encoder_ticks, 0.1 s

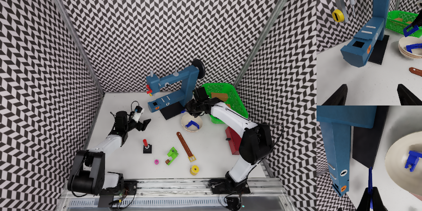R joints 23 99 82 -37 -7 74, 414 -109 172, 48 33 -81, -61 -55 -58, 6. L joints -8 77 34 20 32 15, 364 164 169, 69 -63 -35, -68 -74 -1, 74. Camera -120 72 884, 63 1 -78, -1 -100 -2
2309,3180,2983,1630,1969,2892,6,1956,2929,2434,2272,2411,2214,74

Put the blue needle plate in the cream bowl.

2279,3290,3102,1427,1961,2806,0,1956,2929,2434,2272,2411,2214,74
